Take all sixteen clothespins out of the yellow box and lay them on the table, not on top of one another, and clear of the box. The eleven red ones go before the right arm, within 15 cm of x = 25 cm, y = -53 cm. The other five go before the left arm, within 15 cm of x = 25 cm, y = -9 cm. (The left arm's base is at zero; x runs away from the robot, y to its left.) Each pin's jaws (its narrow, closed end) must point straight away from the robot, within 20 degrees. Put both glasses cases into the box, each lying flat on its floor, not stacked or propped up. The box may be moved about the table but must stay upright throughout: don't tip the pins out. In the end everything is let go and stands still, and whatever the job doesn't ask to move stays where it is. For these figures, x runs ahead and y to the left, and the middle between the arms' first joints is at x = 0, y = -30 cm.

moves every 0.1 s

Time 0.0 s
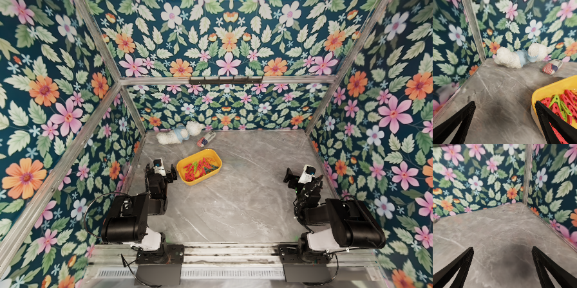C550 R601694366518520596597512480093 L427694375483524596599505516092

R499499499499500500460 L501500500499500500460
R499499499499500500460 L501500500497499499460
R498498498498499500460 L502500499495499498463
R498497498497499500477 L502498500494498498482
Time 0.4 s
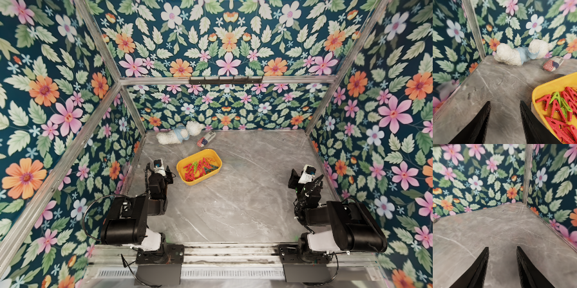C550 R601694366518521596597512480038 L427696374483528595599505516041

R496497497495499501487 L503495502494497497491
R496498497494499501500 L503496502494497497500
R494500498493498501500 L503499501493496497500
R493502499493498501500 L502500500492496497500
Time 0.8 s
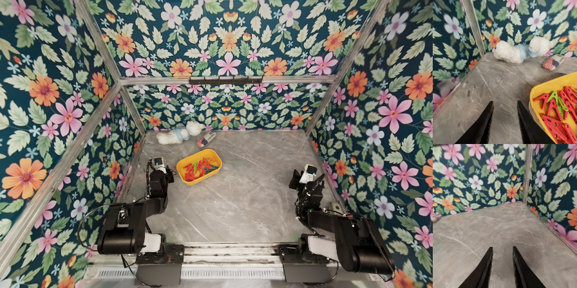C550 R601692364517524596597511480031 L429695374482534592598504518036

R492504498492498501500 L503499500491496496500
R492503498492498501500 L502497500492496496500
R493502497492498501500 L502497499492496496500
R493502497492498501500 L503499499491496496500
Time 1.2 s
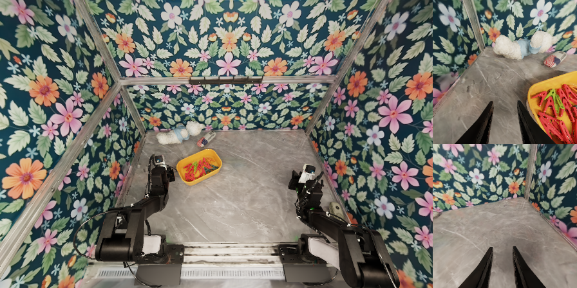C550 R599693363515530594598510481031 L430695374481542589598503520036

R492504496491498501500 L503500498490496496500
R491504496490497501500 L503498499491496496500
R491504495490497501500 L503498498491496496500
R491503495490497501500 L503498497491496496500
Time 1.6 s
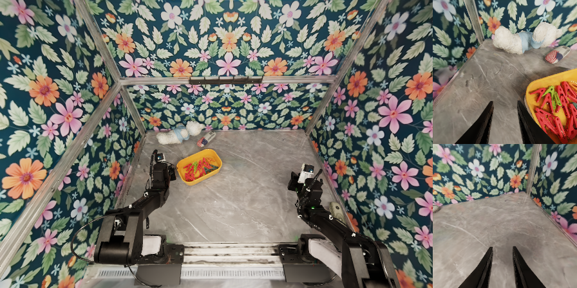C550 R597693362513538592598509482031 L431696374481551584598502522036

R489504494490497501500 L504497497490496496500
R489504493489497501500 L504496497490496496500
R489504493489497502500 L504496497490495495500
R490503492489498502500 L504497496490495495500
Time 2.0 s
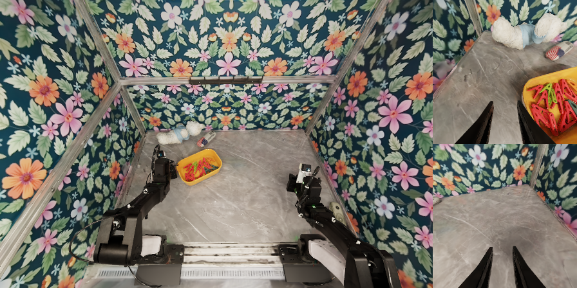C550 R594695360510546588598508485031 L432696374481559579597500524036

R489503491489498502500 L504498496489495495500
R488503491488497501500 L504500495488496495500
R489503490488498501500 L505501495487496495500
R490503490487498501500 L505504494486496495500
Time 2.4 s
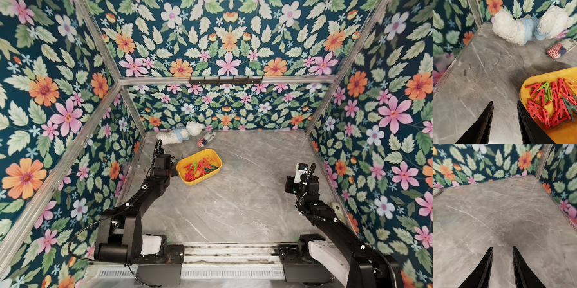C550 R591696358506555583599508487031 L433694374481566572596498527036

R490503488486498500500 L507504494485496494500
R489503488486498500500 L508504493485496494500
R488503487486498500500 L509503493485497493500
R488505486485498500500 L509504492485497493500
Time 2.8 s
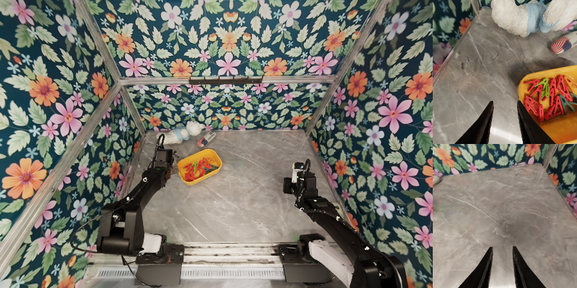C550 R586696354503566575599506490031 L435695373483577562595496531036

R489506485483498500500 L509504491484497492500
R489506484482498500500 L509504491484497492500
R488506483482498499500 L509503491483497492500
R486507482481498499500 L509503490483496492500
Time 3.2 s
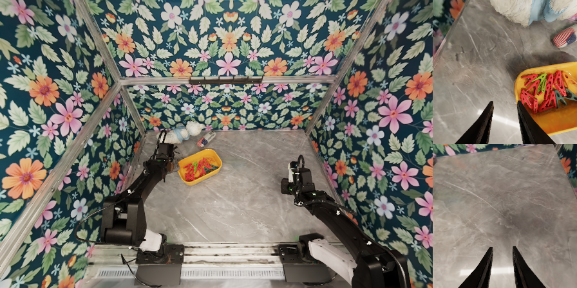C550 R582698351500577564600505493031 L438695373487585551594494534036

R486507480480498499500 L509503489482496491500
R487506480480498499500 L509503487482496491500
R487506478479498498500 L510503487481496490500
R485507477478498498500 L510502486481496490500
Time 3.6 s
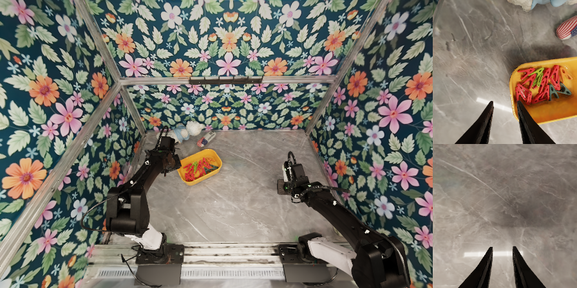C550 R578699348499586550600503496031 L441695373493592539593492536036

R484507476477498498500 L509502486480496490500
R486506476478498498500 L507502485481496490500
R490504478482499499500 L505502486484497492500
R492502480484499499500 L506503485484497492500
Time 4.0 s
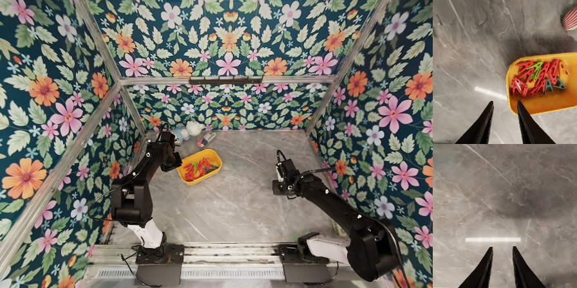C550 R573701343500595532600501499031 L443695372501597524591489540036

R492502481486499499500 L507502486484497492500
R492501484487499499500 L507502488484497492500
R494500486490499499500 L504501488488497494500
R497499489493500500500 L503503487489497495500
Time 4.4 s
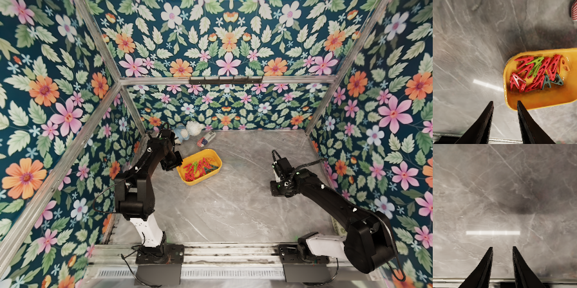C550 R571702341500597523600500500031 L445696372507599515590487542036

R499498492495500500500 L502505487490497496500
R499498493496500500500 L502507490490498496500
R499498494 L502507492491498496500
R499498495 L501503493493498497500
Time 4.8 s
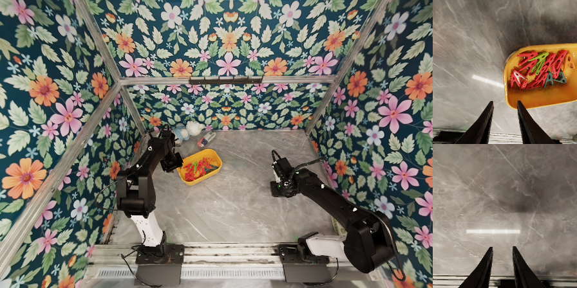C550 R570702340500598521600500500031 L446699370510599509589487543036

R499498496 L500500493495498498500
R499499497 L500498494496498499500
R500500498 L499497494496498499500
L499497494496498499500
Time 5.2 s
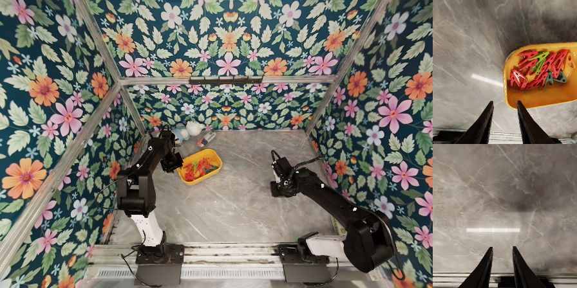C550 R570702339500598519600500500031 L446699370511599508589486544036

L499498494496498499500
L499499495496498499500
L500500496497499500500
L500501497
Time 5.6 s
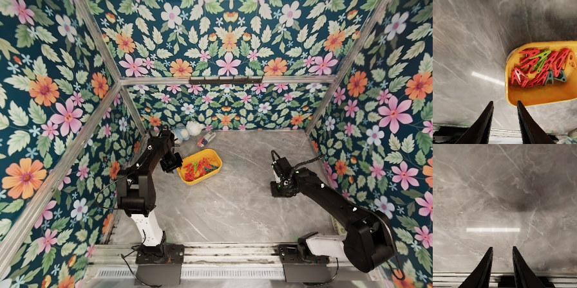C550 R570702339500598519600500500031 L446698369512599506588487545036

hold
hold
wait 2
L501505501
L502510502
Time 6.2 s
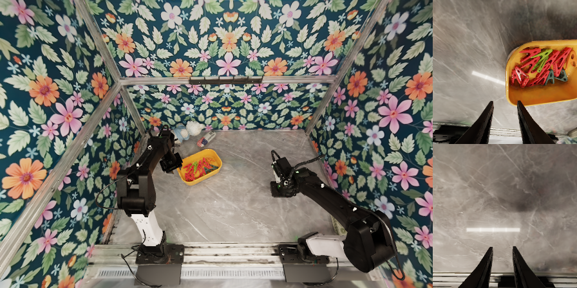C550 R570702339500598519600500500031 L446698369512599505588487546036

L504522505500499500500
L505533506500498500500
L505539504
L505537504
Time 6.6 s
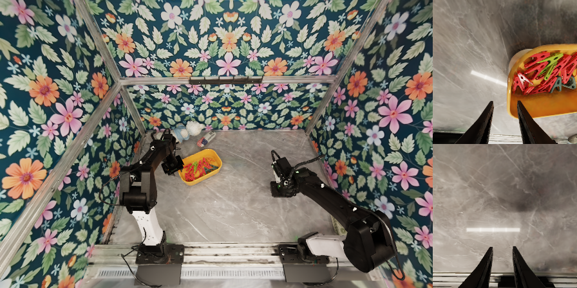C550 R570702339500598519600500500031 L446707370511599504587488548036

L505528505
L505522505
L504514504
L504510502
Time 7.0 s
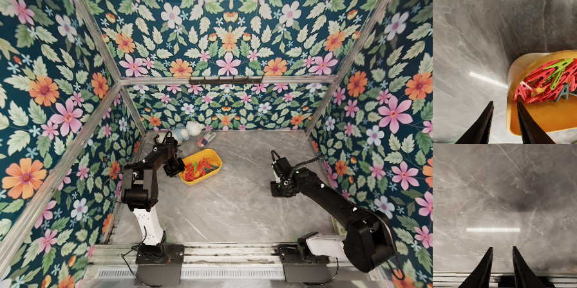C550 R570702339500598519600500500031 L447712371512599505587487549036

L503507500501500500464
L503506498500500500464
L503506497500500500485
L503506496499501501494
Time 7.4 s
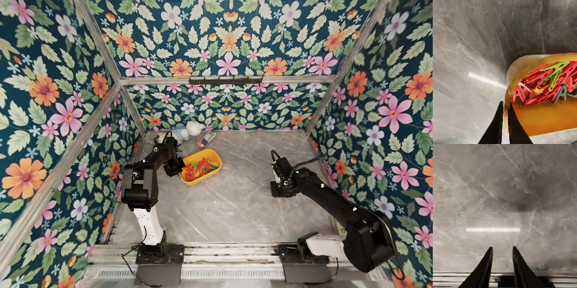C550 R570702339500598519600500500031 L447712372512599507586487549006

L502501496499501501494
L503496496499500500494
L507488491499502500494
L512479485
L520480474499506500494
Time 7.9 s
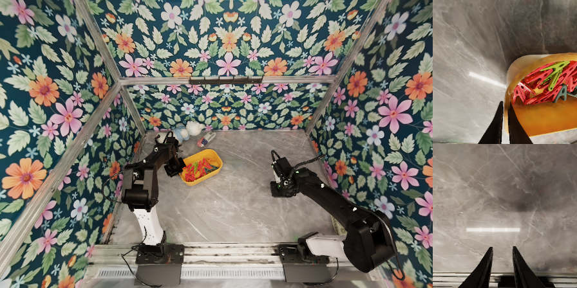C550 R570702339500598519600500500031 L448712370511599505587488548006

L527483466500508500494
L523487471502507499494
L522489476503507499494
L521491481504507499494
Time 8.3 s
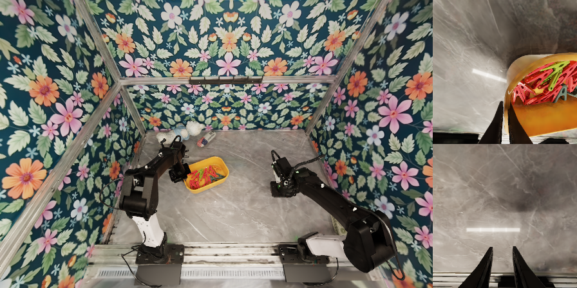C550 R570702339500598519600500500031 L456710360510599501591490541006

L524492478505509499494
L529493475504511498494
L530493474504513498494
L530494475504513498494
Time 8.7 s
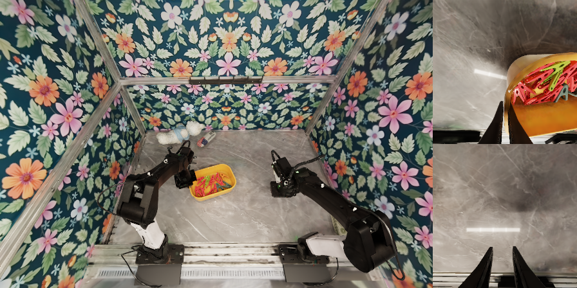C550 R570702339500598519600500500031 L464711351510599500595490530006

L531495476504514498494
L531496476504514497494
L531496477504514497494
L528496479504513497494
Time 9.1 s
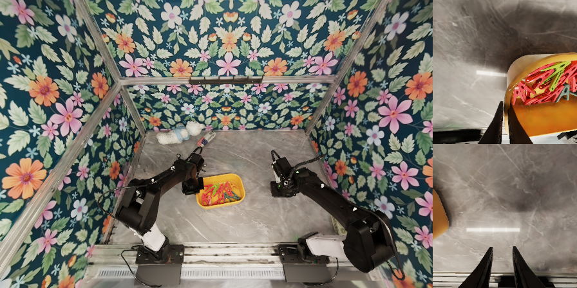C550 R570702339500598519600500500031 L474712342510599499598490515007

L521495486503509497494
L517495489503508497494
L515496491503507497494
L516497490503507497494
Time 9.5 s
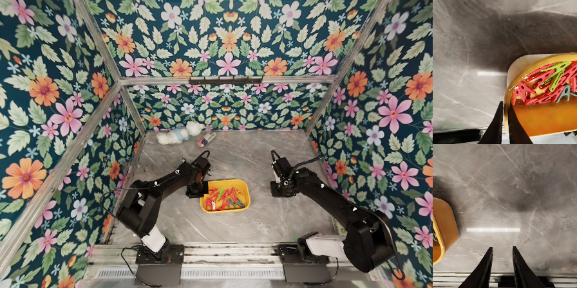C550 R570702339500598519600500500031 L479712338511599498599490506007

L515497490503507498494
L512496492502506498494
L509496493502505498494
L506499495502503498494
